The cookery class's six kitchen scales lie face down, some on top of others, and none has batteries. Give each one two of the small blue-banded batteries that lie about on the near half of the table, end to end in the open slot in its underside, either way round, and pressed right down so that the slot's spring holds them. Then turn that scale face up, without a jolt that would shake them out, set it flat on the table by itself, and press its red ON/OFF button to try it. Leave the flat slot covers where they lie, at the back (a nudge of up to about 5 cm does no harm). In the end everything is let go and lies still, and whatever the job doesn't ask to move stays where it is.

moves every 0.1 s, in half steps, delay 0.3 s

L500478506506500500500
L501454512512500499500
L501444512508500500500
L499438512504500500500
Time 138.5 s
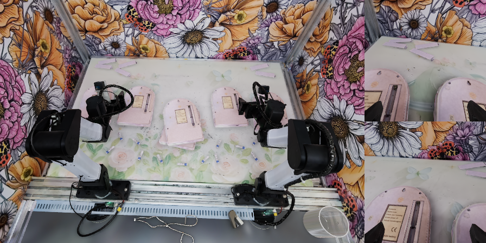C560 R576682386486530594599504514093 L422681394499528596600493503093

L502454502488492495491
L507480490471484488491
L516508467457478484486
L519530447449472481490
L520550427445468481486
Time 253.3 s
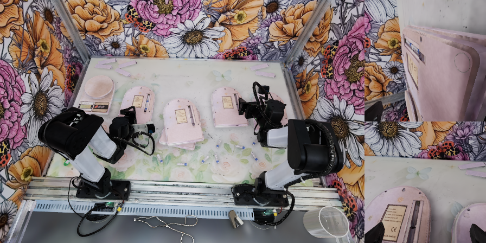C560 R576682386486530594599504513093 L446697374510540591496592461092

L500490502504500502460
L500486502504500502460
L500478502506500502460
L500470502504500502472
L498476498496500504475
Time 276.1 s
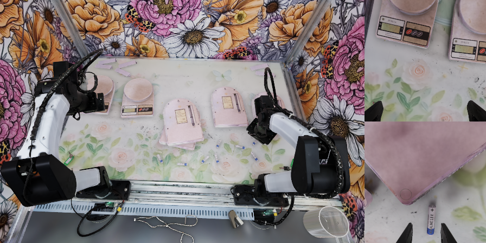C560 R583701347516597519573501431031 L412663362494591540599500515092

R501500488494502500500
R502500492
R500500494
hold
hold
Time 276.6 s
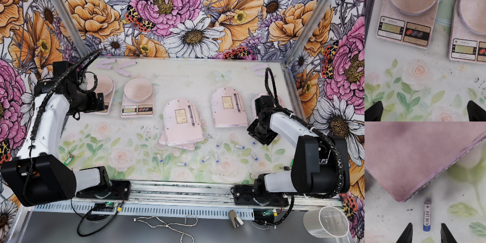C560 R583701345516597516572499430031 L412663362494591540599500515092

hold
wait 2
R500518506500502500500
R499534510500504500500
R499542510
R500540506
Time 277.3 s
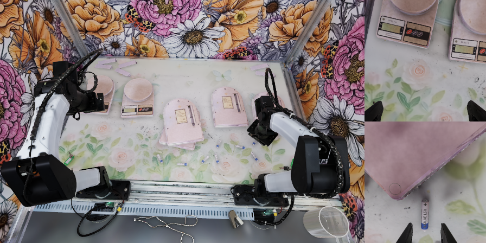C560 R583702345516598514571498430031 L412663362494591540599500515092

R500534500
R500528500
R498522494500500500500
R497518486496500500500
R499516484
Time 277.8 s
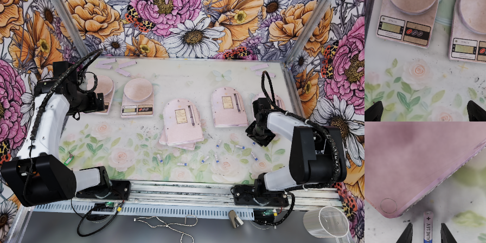C560 R583707346516598513570498429031 L412663362494591540599500515092

R499514484
R499514484
R499514486
R499514486
R499514488
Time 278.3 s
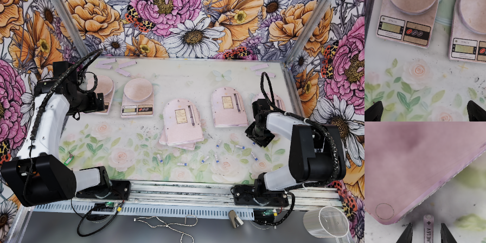C560 R583708346516598513570498428031 L412663362494591540599500515092

R497510488498500500469
R499510488498500500469
R501508484496500498489
R501506484494500498491
R501486490496500498491
R502464496500500498491
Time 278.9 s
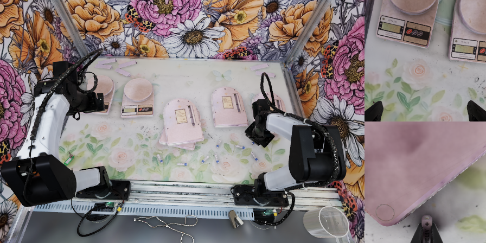C560 R583709346516598514570499428009 L412663362494591540599500515092

R502444496
R502422506
R505412514512486495491
R507414510516472491491
R521402521517460489491
R537384544519454487491
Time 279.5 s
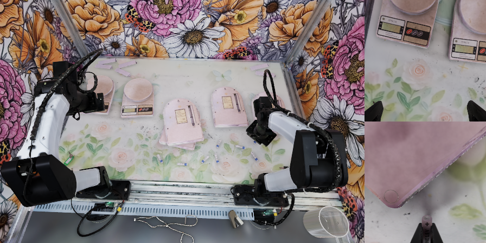C560 R583701347516598515570500428009 L412663362494591540599500515092

R550398567521454487491
R550424573519454487491
R546450570515456489491
R529466560512464493491
R532470572518464493491
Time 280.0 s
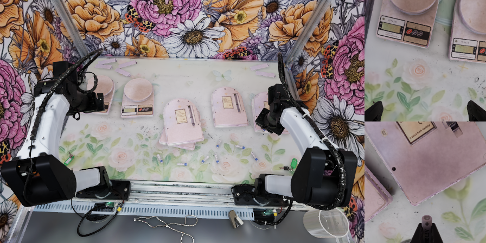C560 R591685353517594529582503444009 L412663362494591540599500515092

R537472582522462493491
R547474593524462491491
R539472582524468493491
R539476586526466491491
R541480590528464490491
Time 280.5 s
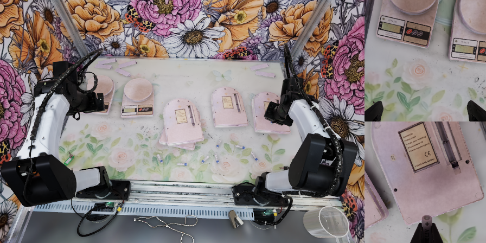C560 R598685361514593533590502457009 L412663362494591540599500515092

R552484599528462490491
R541480584526468491491
R537482582528468490491
R534486578528468490491
R537492580528468490491
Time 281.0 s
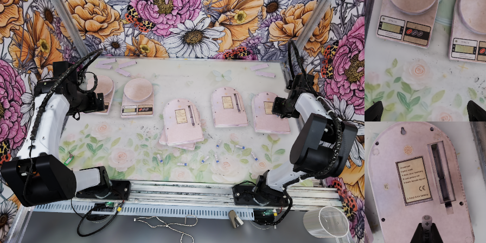C560 R607688372510591540596502471009 L412663362494591540599500515092

R536492572526472491491
R530482566526474491491
R519472557524480493491
R512474543522484493491
R508480530518488495491
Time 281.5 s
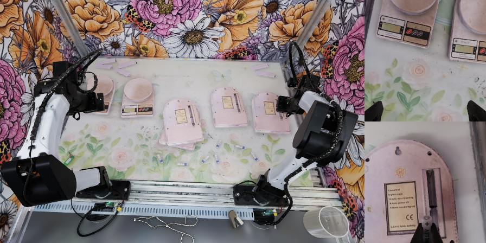C560 R614693381506588547599502484009 L412663362494591540599500515092

R505488522514490495491
R503498514512492497491
R501504510510492497491
R500506508508494500491
R501502512510494499491
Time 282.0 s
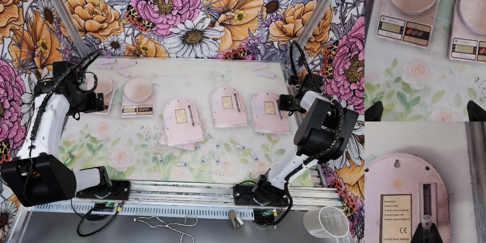C560 R616693384505585552599501489009 L412663362494591540599500515092

R501496514510494497491
R501492514510494497491
R501490516510494497491
R501488516510494497491
R501488516508494500491
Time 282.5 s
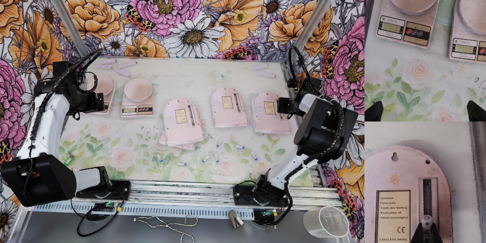C560 R616695383505585552599501489009 L412663362494591540599500515092

R501488514508494500491
R501490514508494500491
R501490512506496500491
R500492508
R500496506
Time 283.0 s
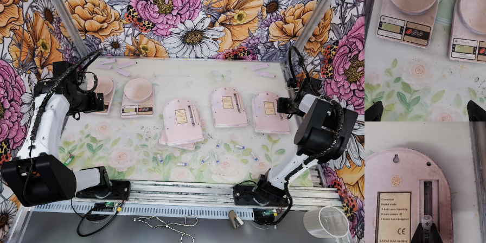C560 R616695384504584554600501491009 L412663362494591540599500515092

R502496504
R502496504
R502494504
R502494504
R502496502
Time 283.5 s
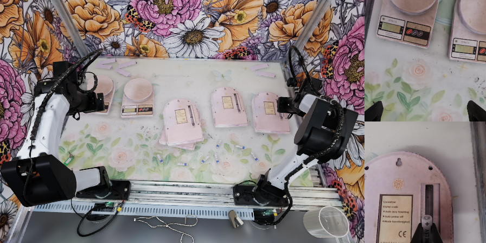C560 R615695384503583555600501492009 L412663362494591540599500515092

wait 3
R504514496
R506526494
R504526494
R499530488
R495532484
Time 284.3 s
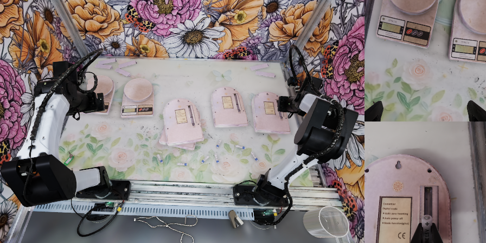C560 R616694385504583556600501492009 L412663362494591540599500515092

R493528484
R493526484
R493522484
R493520482
R495516478
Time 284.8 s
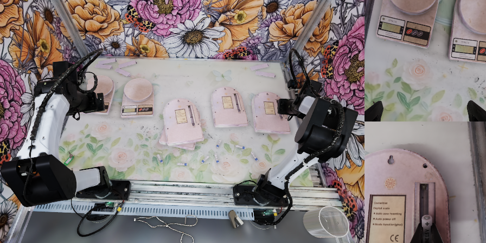C560 R617698384504583556600501491009 L412663362494591540599500515092

R497516474
R497512474
R497504478
R497504478
R497502480
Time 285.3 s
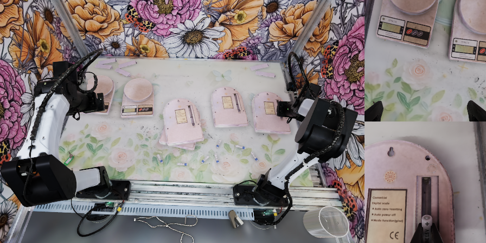C560 R616700383503583556600502492009 L412663362494591540599500515092

R497504480
R497504480
R497504480
R497504480
R497504482
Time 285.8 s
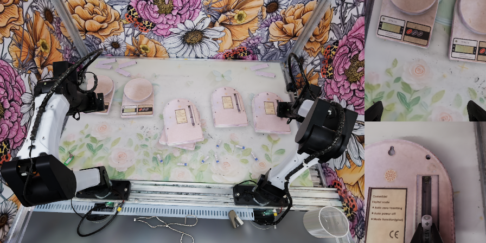C560 R616700382503582557600502493009 L412663362494591540599500515092

R497504488
R500502492
R500502494
R500502496
R500502496
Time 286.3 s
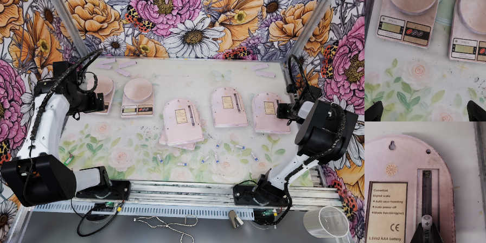C560 R616700380503582557600501492009 L412663362494591540599500515092

hold
hold
R500502498498500500514
R500500498498500500507
R498482498498500500505
R498464500
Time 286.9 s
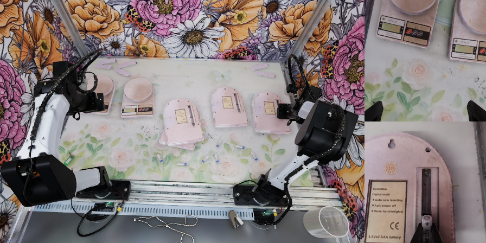C560 R616700380504583556600501492010 L412663362494591540599500515092

R498440504
R503420512
R486424493498490496500
R468438468488480495500
R468464468488482497500
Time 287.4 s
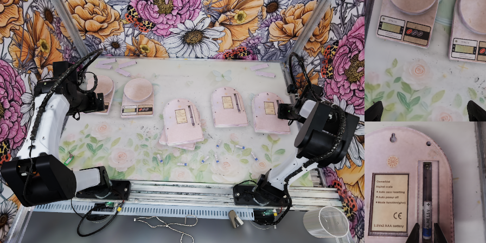C560 R616695378503585553600502491016 L412663362494591540599500515092

R460478460486480497505
R453486455486480497505
R445486443484478495500
R457490456488482497500
R457498452486482497500
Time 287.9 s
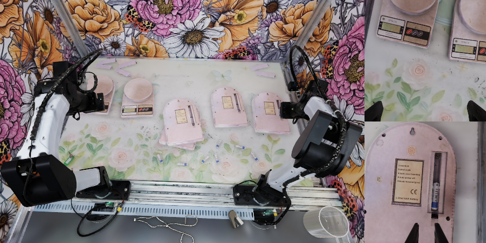C560 R611689371501589546600500499019 L412663362494591540599500515092

R455506446484482497500
R442506433482480497500
R457500454488484497500
R459500454488484497507
R457506448486482497507
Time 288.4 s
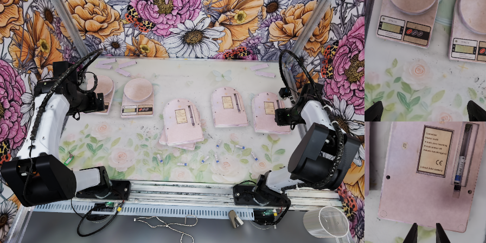C560 R602688359498593536599498510020 L412663362494591540599500515092

R444512435480480497500
R459506452486484499500
R461508452486484499500
R459512446484484497500
R446516433482480497500
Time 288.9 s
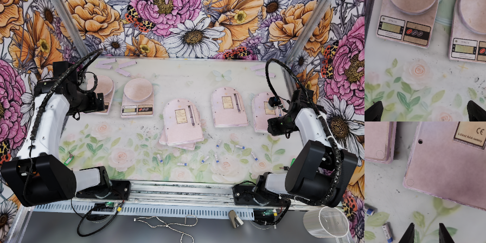C560 R592688347496597525597498522027 L412663362494591540599500515092

R461508452486486499500
R463516452484488499500
R465522454484488497500
R459528448484486497500
R465522454486490499500
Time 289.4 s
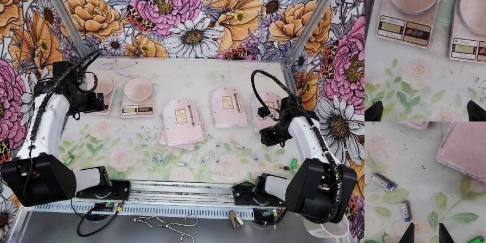C560 R585690337496599516595499532027 L412663362494591540599500515092

R479512475492496498500
R489518489
R494524498
R494526502
R495522510
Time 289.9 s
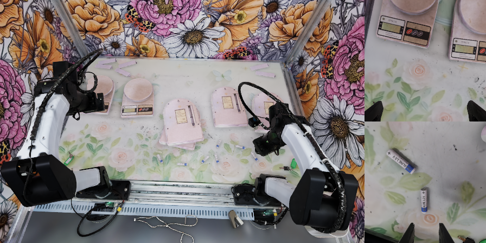C560 R579695328497600507591500541027 L412663362494591540599500515092

R495518514504504502500
R495518514504504502500
R495520512
R495520512
R495516512
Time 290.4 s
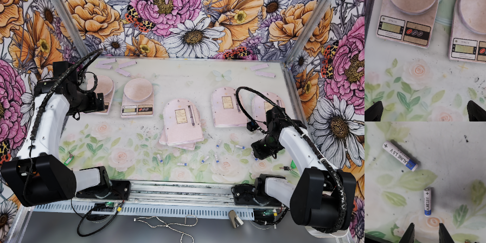C560 R579699326497600505591500540027 L412663362494591540599500515092

R495508514
R495504514
R495502512
R495502510
R495502510
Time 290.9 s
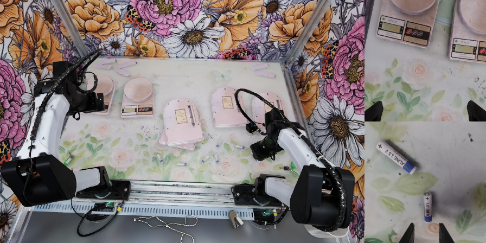C560 R579702326497600505592500540027 L412663362494591540599500515092

R496502508
R496500506
R498500504
R498500502
R498500502
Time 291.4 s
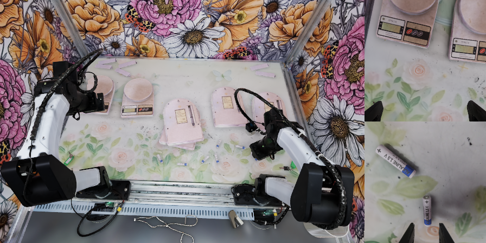C560 R579702327497600506592500539027 L412663362494591540599500515092

hold
hold
hold
hold
hold
hold
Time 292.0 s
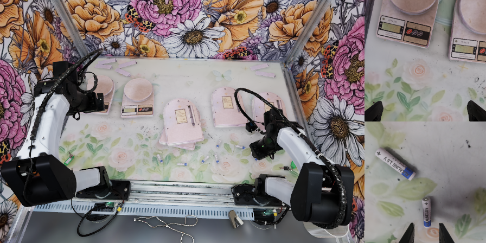C560 R578702327497600506592500539027 L412663362494591540599500515092

R500516506500494500500
R501532512500486500500
R501540510500488500500
R500538506502490500500
R502526508506494500500
R502520508506494500500
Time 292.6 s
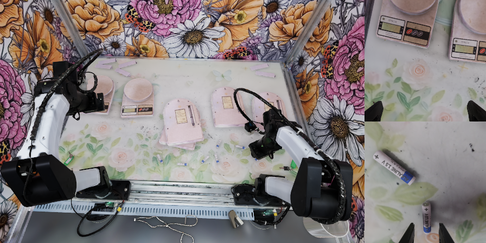C560 R578705328496600505591501541027 L412663362494591540599500515092

R502514502502496500500
R500510494
R500508492
R502510494
R502510494
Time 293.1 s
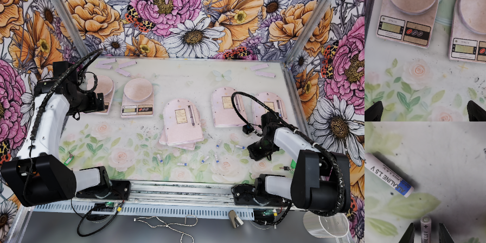C560 R578709328496600506590501543027 L412663362494591540599500515092

R502510494
R502510494
R502510494
R502510494498496500473
R502510494498496500473
R499508490496498500490
R497506488496498500491
R498488492498498500491
R500468496500498500491
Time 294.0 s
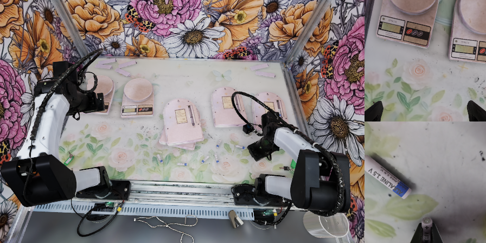C560 R578709329496600507590500543009 L412663362494591540599500515092

R500446496
R500426504
R504426508506506502491
R506436506508514502491
R522440529510520503491
R537434558512524503491
R549440581514524503491
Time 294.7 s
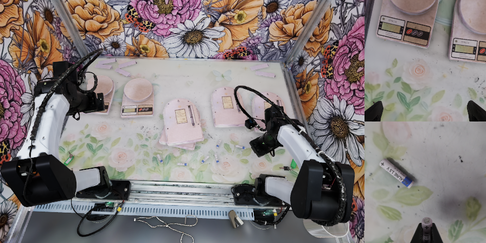C560 R578700331496599510590499543009 L412663362494591540599500515092

R547454583514518503491
R542466578512516503491
R532472562512512501491
R534472570514510501491
R538472576516512501491
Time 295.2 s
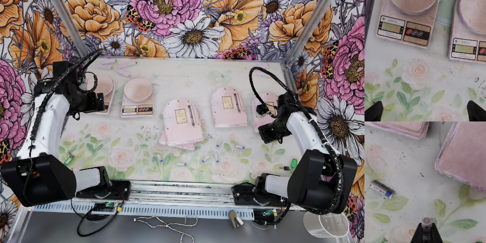C560 R586691342496599516595499530009 L412663362494591540599500515092

R545472588516516501491
R538474574516514499491
R538476574516514501491
R540478578516514501491
R549478591516516501491
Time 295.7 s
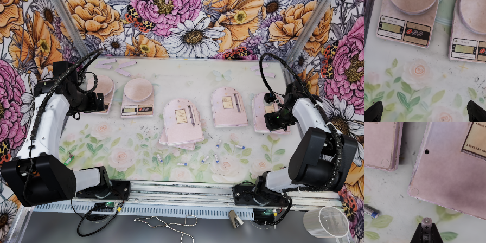C560 R593688354496598521597499523009 L412663362494591540599500515092

R540480576516514499491
R540480576516514499491
R542480578516516501491
R551482591518518501491
R544484576516516501491
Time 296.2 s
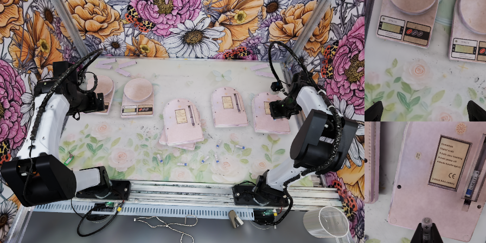C560 R600687367497596527599499515009 L412663362494591540599500515092

R542486574516516499491
R545486580516516501491
R551488591518518501491
R546490576516516499491
R540500564516516499491
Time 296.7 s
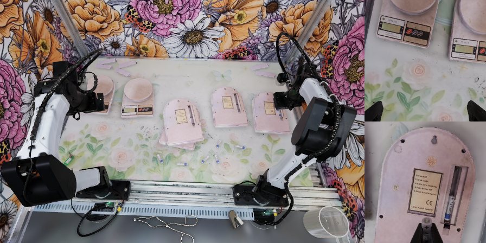C560 R607687381498594533600500506009 L412663362494591540599500515092

R535504556516514499491
R535506556516514499491
R535504552516514499491
R533498546516512499491
R526490539514510497491
